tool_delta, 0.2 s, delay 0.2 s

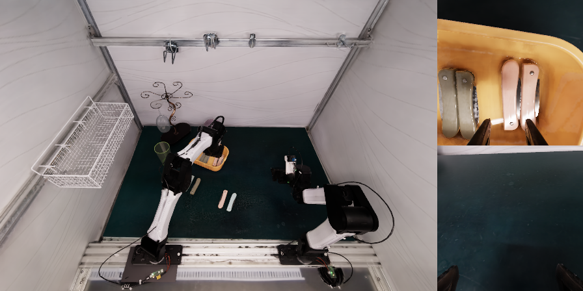R 339 813 508, -17 50 85, 99 10 14, 94. L -14 809 599, 9 97 23, 95 -2 -30, 36. Camera 872, 1 77 64, 100 -1 0

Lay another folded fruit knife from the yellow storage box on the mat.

R500500500 L502498519502501500499
